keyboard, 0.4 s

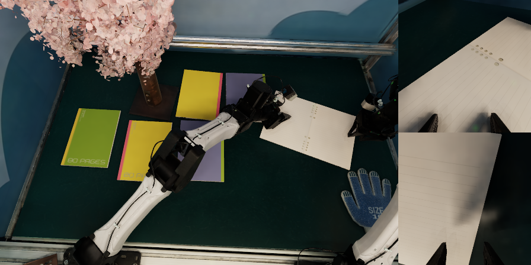R 515 749 379, -16 99 2, 95 16 -27, 39. L 296 767 483, 84 44 32, 35 0 -94, 53. Camera 781, 1 89 46, 100 -1 0

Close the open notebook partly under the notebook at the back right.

R> a6 f24 s4 k1 q1 j1 x1
